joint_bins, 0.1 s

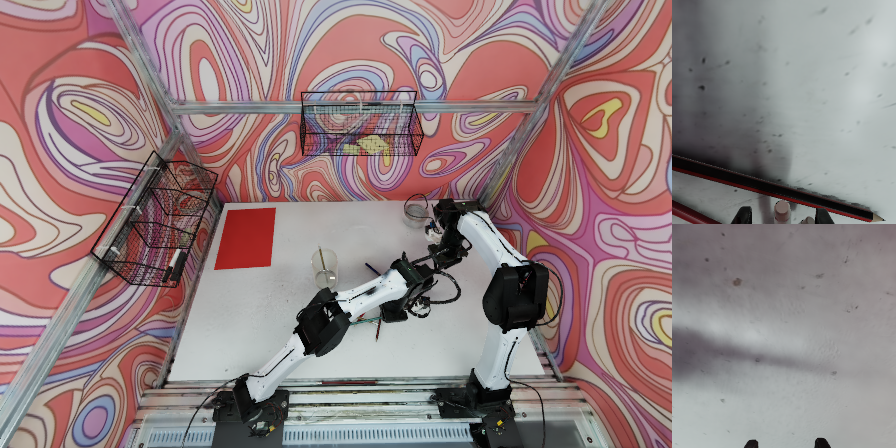R joints 6 115 103 -84 1 -8, 357 -268 121, -10 -3 -99, 24 -97 0, 25. L joints -61 141 127 -81 -1 23, 232 -87 40, -3 10 -100, -99 -13 2, 27. Camera -84 69 904, 62 0 -78, -1 -100 -1

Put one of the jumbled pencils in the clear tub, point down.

128 128 129 128 128 128 72 128 128 127 130 127 128 72
